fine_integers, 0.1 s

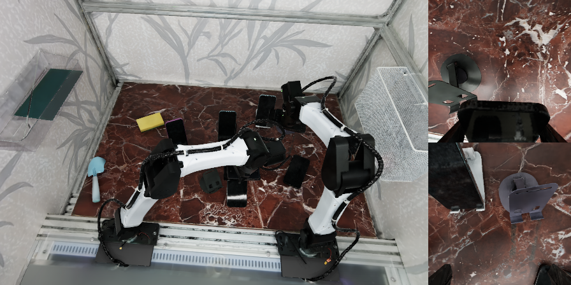R 428 -232 127, 40 -3 -92, -15 -99 -3, 90. L 201 -56 118, 21 12 -97, 11 -99 -10, 72. Camera -179 12 898, 55 3 -84, 7 -100 1
42786,-23225,12699,30661,-2371,6417,9042,20118,-5643,11830,-30110,-1529,-3329,7224

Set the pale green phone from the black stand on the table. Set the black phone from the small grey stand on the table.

46940,-20480,15726,29814,-1583,9709,9094,19070,-8315,11102,-30726,1100,-2187,3146
